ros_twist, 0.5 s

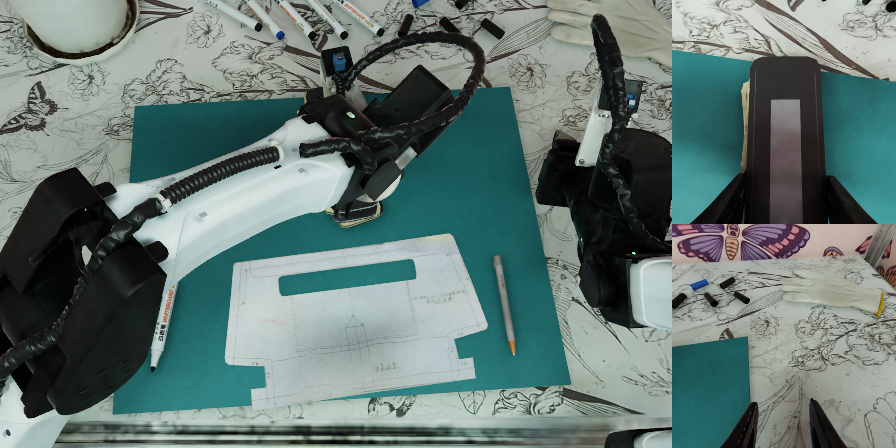R 375 -331 80, 86 -17 -47, -19 -98 1, 37. L 395 -61 56, 58 7 -81, 15 -99 1, 55. Camera 23 -24 712, 39 -3 -92, -7 -100 0

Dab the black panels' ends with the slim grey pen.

right_twist: {linear: {x: 0.000, y: 0.000, z: 0.000}, angular: {x: 0.00, y: 0.00, z: 0.00}}
right_gripper: {position: 0.036}
left_twist: {linear: {x: -0.047, y: -0.032, z: 0.119}, angular: {x: -0.15, y: -0.27, z: -0.74}}
left_gripper: {position: 0.044}
